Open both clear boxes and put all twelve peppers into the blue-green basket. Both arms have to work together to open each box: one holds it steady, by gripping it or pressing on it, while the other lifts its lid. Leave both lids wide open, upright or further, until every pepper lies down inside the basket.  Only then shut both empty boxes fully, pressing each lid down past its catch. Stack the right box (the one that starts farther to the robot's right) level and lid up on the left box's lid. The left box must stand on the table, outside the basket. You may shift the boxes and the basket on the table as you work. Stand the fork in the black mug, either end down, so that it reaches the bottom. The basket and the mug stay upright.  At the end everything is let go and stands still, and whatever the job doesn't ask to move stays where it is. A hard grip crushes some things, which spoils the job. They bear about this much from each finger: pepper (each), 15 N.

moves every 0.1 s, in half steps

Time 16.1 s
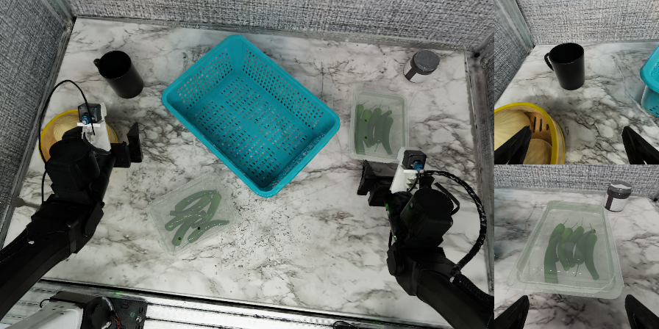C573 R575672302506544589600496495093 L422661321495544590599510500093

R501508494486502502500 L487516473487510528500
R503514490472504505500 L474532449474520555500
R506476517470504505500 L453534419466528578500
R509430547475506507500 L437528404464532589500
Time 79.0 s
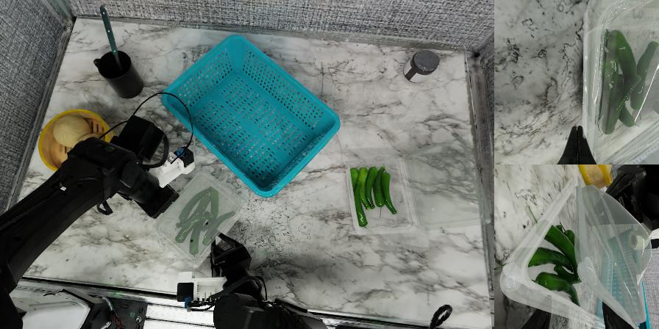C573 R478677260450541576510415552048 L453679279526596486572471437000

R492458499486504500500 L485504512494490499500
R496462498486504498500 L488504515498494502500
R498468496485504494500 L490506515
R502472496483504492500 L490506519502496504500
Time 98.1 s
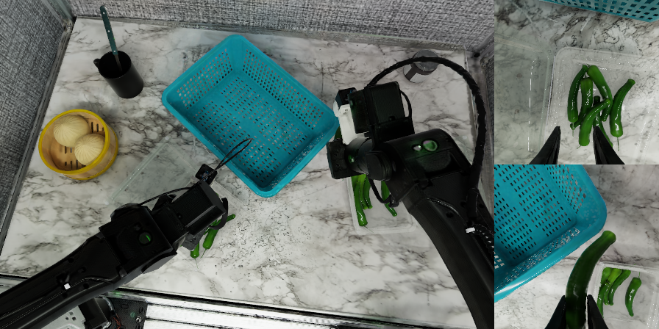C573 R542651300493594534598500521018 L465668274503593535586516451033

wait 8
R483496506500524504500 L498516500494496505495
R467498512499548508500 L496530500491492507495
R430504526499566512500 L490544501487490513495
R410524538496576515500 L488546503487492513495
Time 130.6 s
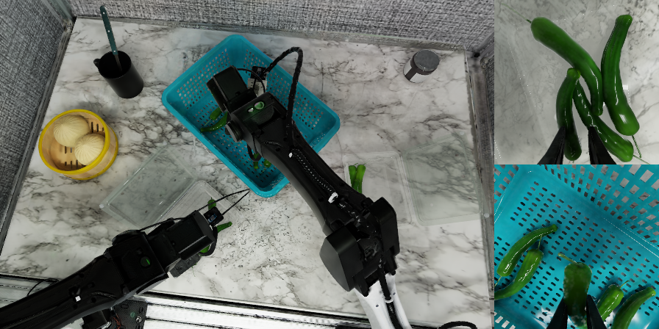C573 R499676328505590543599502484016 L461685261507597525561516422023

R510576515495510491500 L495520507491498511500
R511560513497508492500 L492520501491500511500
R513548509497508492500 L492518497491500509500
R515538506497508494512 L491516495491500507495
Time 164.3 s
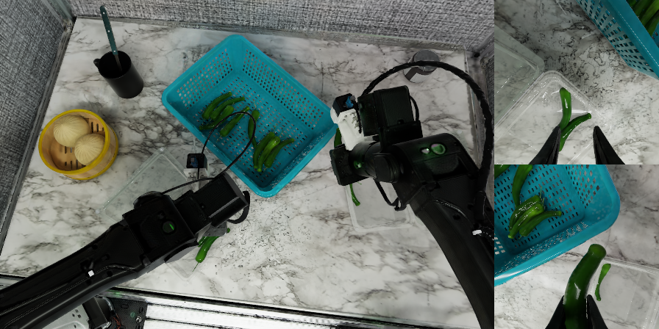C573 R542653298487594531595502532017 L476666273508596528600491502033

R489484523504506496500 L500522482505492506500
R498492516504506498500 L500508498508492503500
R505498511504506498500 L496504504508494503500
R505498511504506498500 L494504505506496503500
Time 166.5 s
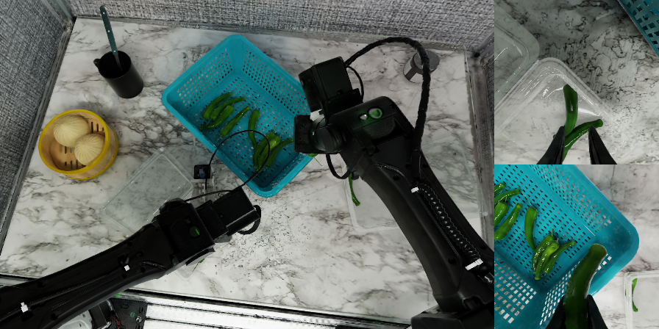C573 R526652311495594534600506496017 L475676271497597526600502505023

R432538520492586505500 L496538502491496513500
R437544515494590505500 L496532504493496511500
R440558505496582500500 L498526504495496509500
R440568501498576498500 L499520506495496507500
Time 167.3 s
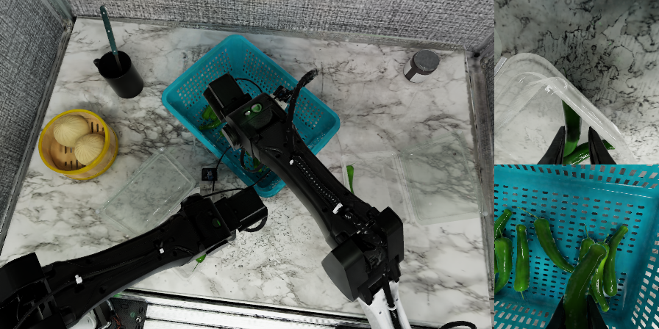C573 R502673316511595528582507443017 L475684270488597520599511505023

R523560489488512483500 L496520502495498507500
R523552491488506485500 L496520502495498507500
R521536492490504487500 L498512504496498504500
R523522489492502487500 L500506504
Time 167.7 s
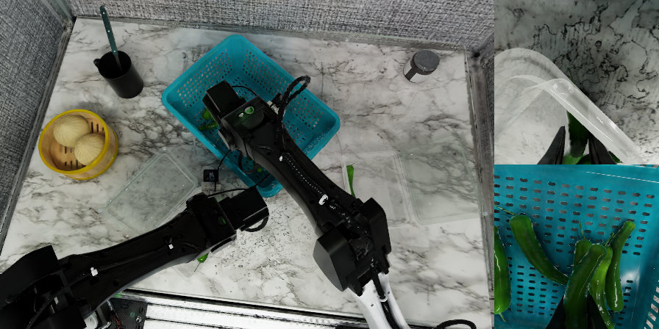C573 R502680315515596525580503441017 L474687270485597518599514505023

R521508492495502489514 L500502504498498500495
R521504492497502490512 L500502504498498500495
R521506492497502490506 L498502504498498502495
R523510489495502491500 L498502502498498502495
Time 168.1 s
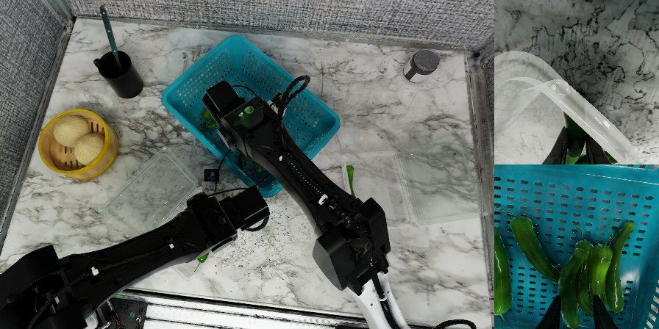C573 R502680316516596525580502440030 L475687270485597518599514505017

R521510490495502491500 L496502502498498502495
R517510490495502492500 L494502501498498502495
R513508490495500494500 L494500499
R507508493 L496500498
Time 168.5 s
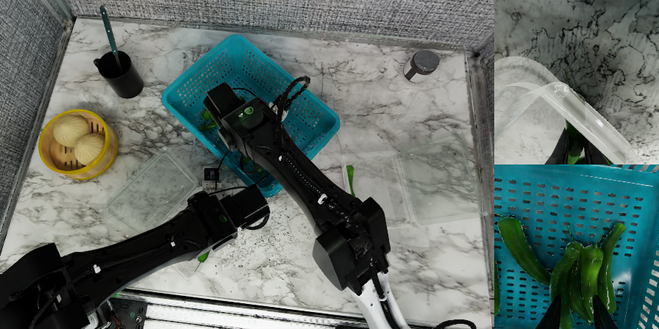C573 R504681314519595523580498440030 L475687271485597518599514506014

R504504498 L496500498
hold
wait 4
R492476501504496504500 L504488500502500496500
R488454499507492507500 L506474499505500491500
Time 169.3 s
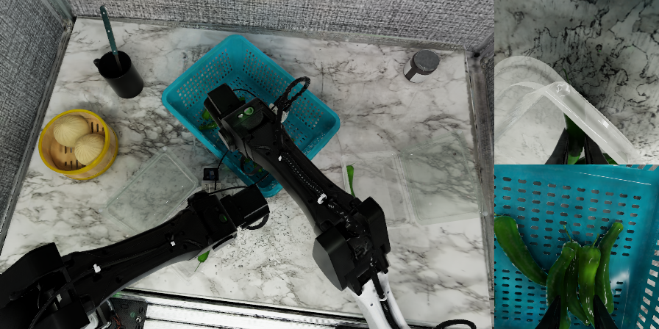C573 R505681314520595522580498440030 L474687271484597518599515506014

R493414495510478515500 L510450501510502483500
R499372490513468523500 L514426500515502476500
R529340493515454530500 L516412498517506472500
R557330504518446536500 L509412495517508474500
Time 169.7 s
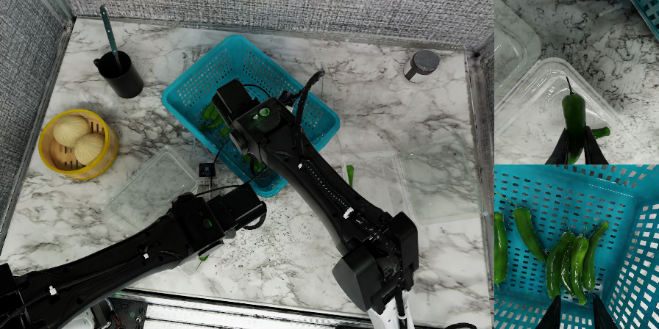C573 R506672311513596525587501450030 L476678272494597524600505507014

R599366505518440532500 L486418498512512483500
R618406507517436528500 L466420498511516489500
R619448499517430522500 L452416505508528499500
R608466496521426522500 L445412512505536508500
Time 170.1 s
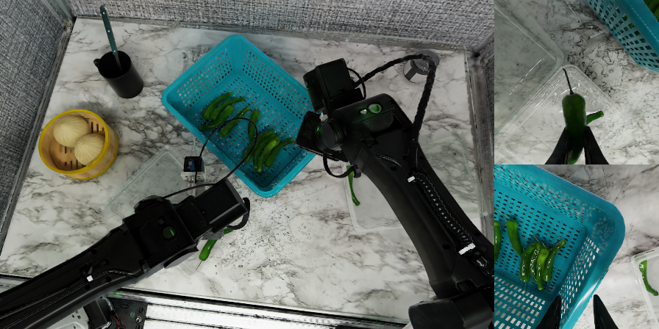C573 R531657309496596527594512469030 L474665273503595530600496502014

R608486490524434519500 L452410521505538511500
R611498482526442519500 L463404528505538509500
R598514475520456516500 L469412528509530505500
R586526476514468515500 L470420523508524501500
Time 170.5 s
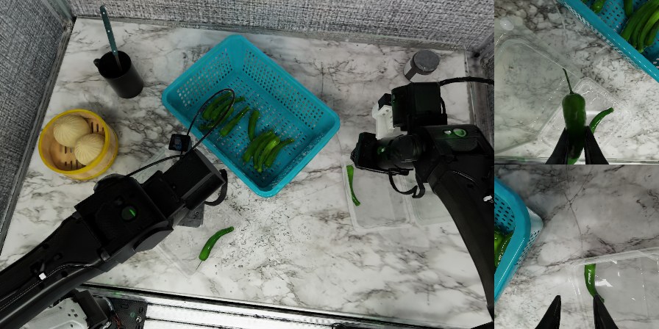C573 R556662302485596525597519487030 L466652278501595532599502489014

R553526486511478513500 L475438515508516499500
R523522491508484513500 L483448510508512495500
R496498504511486511500 L492464505507510493500
R486484516515488510500 L500474500507508493500
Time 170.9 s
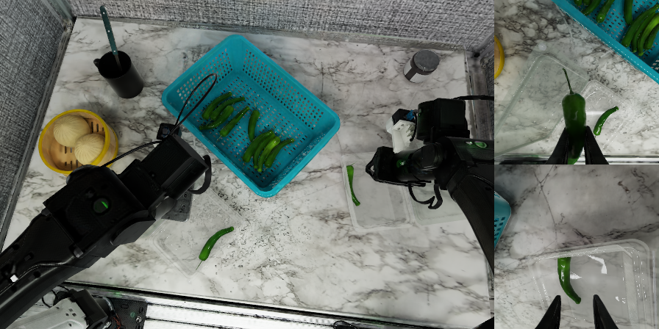C573 R566670297481596522597521491030 L462646281501594533599504485014

R484480518515490508500 L506478499507508493500
R483482514513492509500 L508480501507506493500
R485482512511494509500 L508480501507506493500
R485482512511496509500 L510480503507506491500
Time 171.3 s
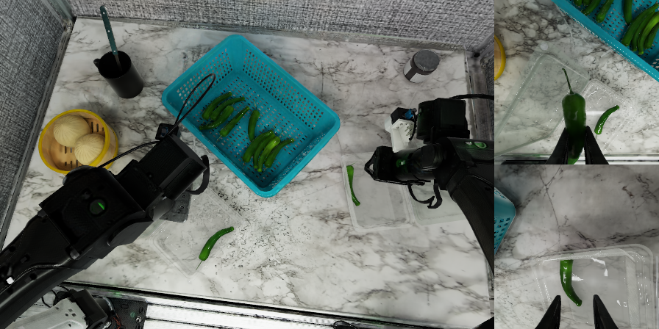C573 R566670298480595523597522493030 L461645280501594533599504485014

R487482511509496507500 L508482503505504493500
R491484509509498505500 L508488503505504493500
R496486504506498503500 L509494505
R498490504 L506498503
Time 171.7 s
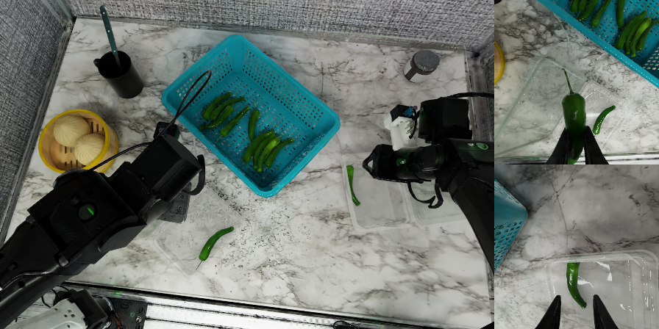C573 R564668299476594526597526496030 L462643281505593535598501482014

R500496500
hold
hold
hold
hold
hold
L498504498
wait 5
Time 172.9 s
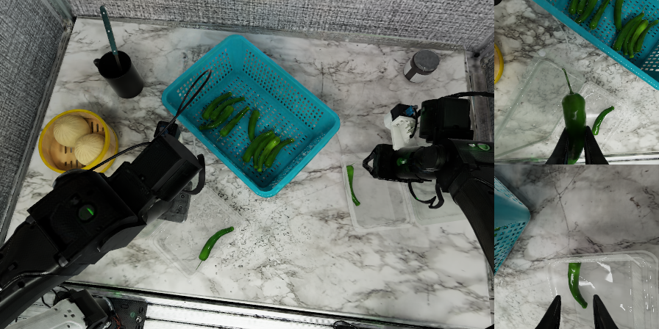C573 R564667300476593527597526496030 L462643281506593536598501482014

hold
hold
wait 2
R496502486498502498495 L510506515498504502500
R491502475496502500495 L521512530494508505500
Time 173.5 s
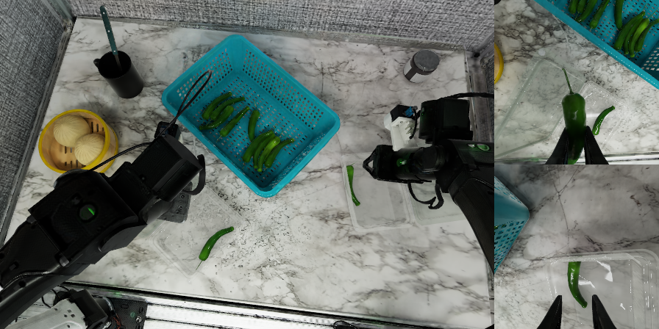C573 R564668298476594526597526496026 L463643281505594535598501482014

R490502465496502500495 L543522562492516505500
R486494467 L558528590492522505500
R488492479 L573526611496532500500
R489492491 L580522618500540496500
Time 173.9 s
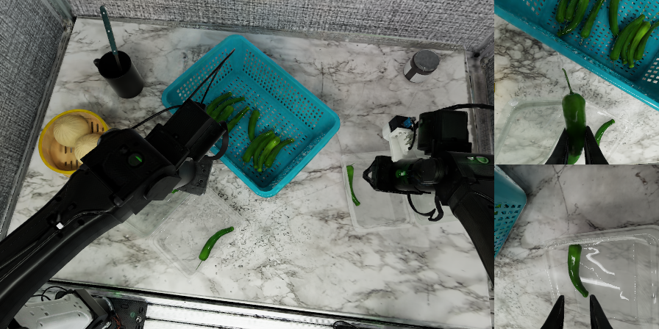C573 R563668293476594524597526496023 L470649294505596529596504473014

R494494501 L586514623507548491500
R494496503 L586508623511554489500
R490512501496500500500 L580510626515556488500
R486528502490498501500 L575514629517556490500
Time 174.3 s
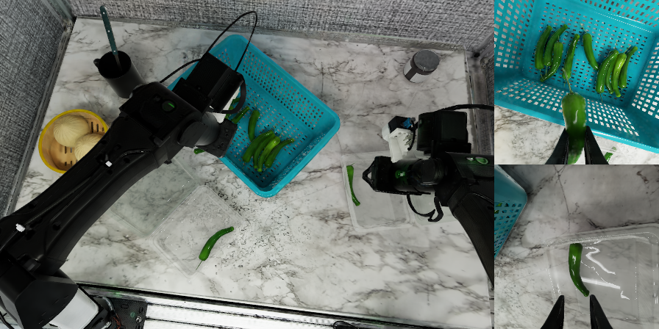C573 R563668293476594524597526496023 L482652314516594531588501452014

R482548500484496500500 L552536625513546492500
R480566500478496500500 L534556621510536497500
R480564502478496500500 L510580604502522500500
R483554508482496500500 L492594591496512502500
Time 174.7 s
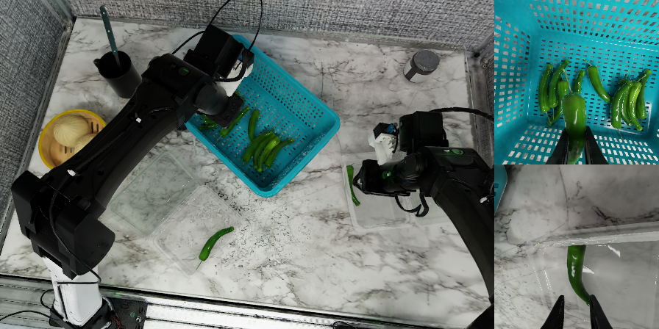C573 R560677292475596514597526496023 L485660330521593531580502441014

R487538513490498499500 L485590568492506503500
R490530515494498501500 L484578552492502503500
R490526515494498501500 L496562533494502501500
R490528515494498501500 L506554521494502501500
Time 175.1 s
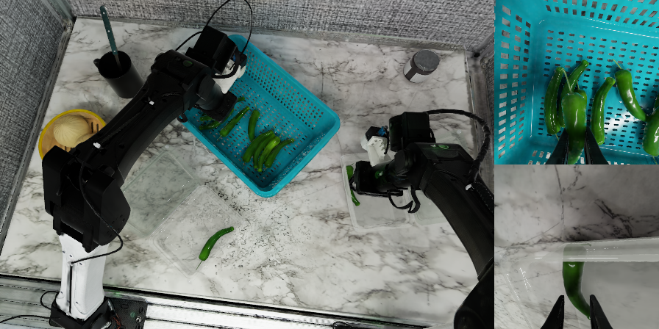C573 R559683291475597507597526496023 L480675338517595525581502441014

R488528515492498501500 L514548517496504498500
R487526513494498501500 L514546515494504499500
R490518515 L511534511
R491510513 L511522509
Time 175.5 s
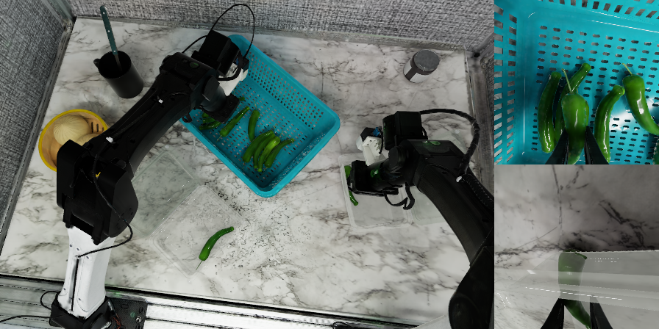C573 R558686292475597504597525496023 L481680339516596523580501440014

R493510511498500500495 L509512505498502498512
R493510511498500500495 L507510505500502498512
R495510511498500500495 L507510505500502498507
R497510510 L506510503
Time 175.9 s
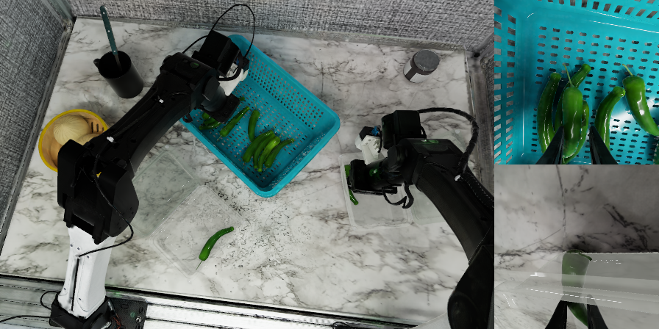C573 R557686292474597504597526496017 L482681340516596523580501440025

R497510506 L506510503
R498510502 L504508504
R500508500 L504506504
R500508500
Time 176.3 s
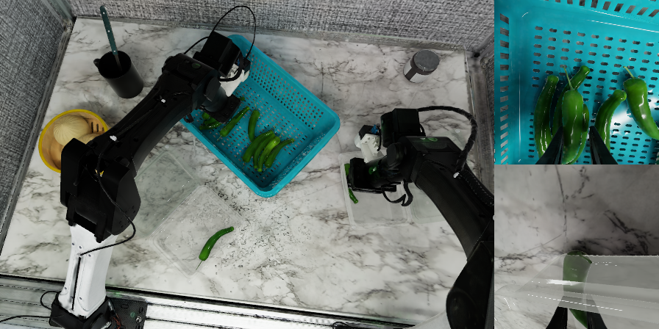C573 R557686293474597504596526496016 L482682340517596522580500440025

R500508500
R500508500
R500508498
R500508498
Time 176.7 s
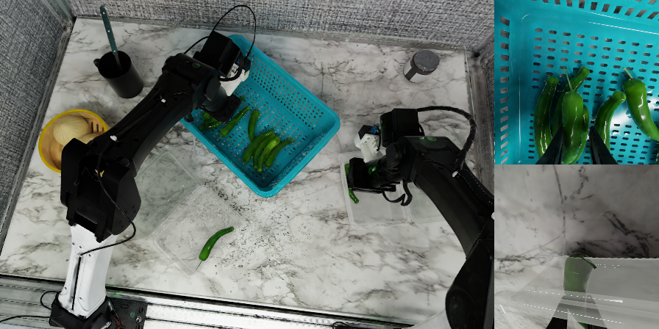C573 R557687293474597503597526496016 L482682340517596523580500439025

R500504498
hold
hold
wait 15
R500498498500500500505
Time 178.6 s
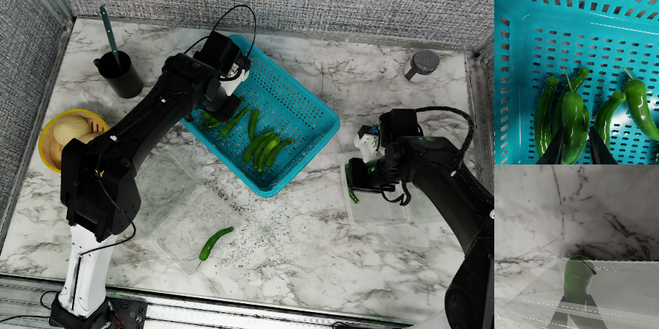C573 R557687293475597503597525496017 L482682340517596523580500439025

R500500496498500500505
R500500496
R498500498
hold
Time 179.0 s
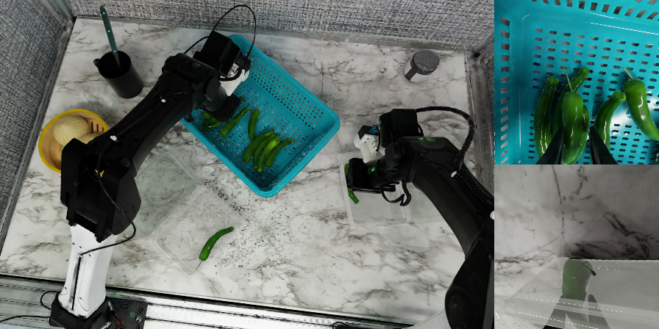C573 R557687293475597503597525496020 L482682340517596523580500439025

hold
R498504498
R498508498
R500508498496500500495
R500508498496500500495
R498508500498500500495
R498506504
